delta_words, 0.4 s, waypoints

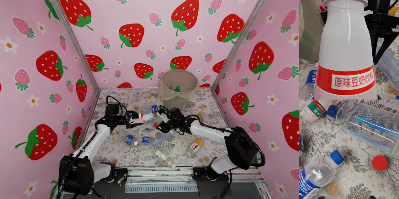R 64 763 393, -65 71 28, 64 30 71, 46. L -64 665 389, 88 40 27, 13 34 -93, 52. Camera 883, -1 77 64, 100 1 0

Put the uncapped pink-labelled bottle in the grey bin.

R left 10 up 87 near 5 tipaway 18 ccw 7 tipleft 20 open 1 L right 0 tipaway 0 close 6
